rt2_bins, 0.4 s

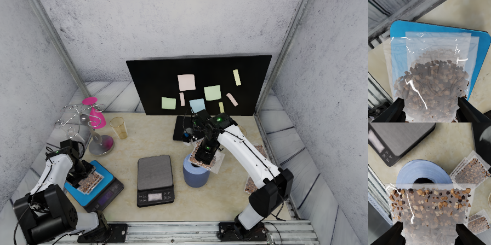R 250 -140 227, 8 12 -99, 89 -46 1, 59. L 210 427 97, 6 16 -98, 88 -48 -3, 60. Camera -132 -55 882, 66 0 -75, -1 -100 -1

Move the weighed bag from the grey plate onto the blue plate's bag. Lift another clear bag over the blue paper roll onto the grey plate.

0 130 137 127 129 128 133 199 128 126 128 128 128 127 199
